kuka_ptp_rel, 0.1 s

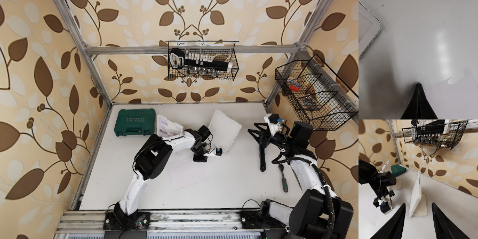R joints -22 68 43 -4 -62 -24, 336 -281 250, 72 66 -22, 67 -74 -3, 50. L joints -46 129 94 -42 19 51, 293 -74 15, -9 -40 -91, -98 17 2, 0. Camera -125 62 885, 63 0 -77, -1 -100 -1

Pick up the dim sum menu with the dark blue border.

R: PTP_REL {A1 1.01, A2 1.18, A3 2.34, A4 -4.61, A5 1.60, A6 -1.64}
R: GRIP(50.5)
L: PTP_REL {A1 -0.06, A2 -0.66, A3 0.33, A4 -0.78, A5 -0.13, A6 -0.49}
